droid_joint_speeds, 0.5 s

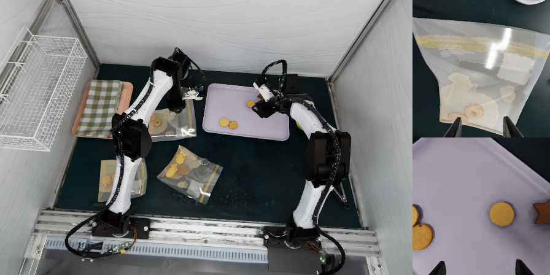R joints 6 115 88 -29 -21 -27, 496 -189 108, 48 41 -78, 64 -77 -1, 57. L joints -21 137 138 -86 -1 53, 450 146 126, 9 -2 -100, -95 -31 -8, 33. Camera -117 14 961, 47 1 -88, 6 -100 2

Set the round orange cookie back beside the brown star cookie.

done
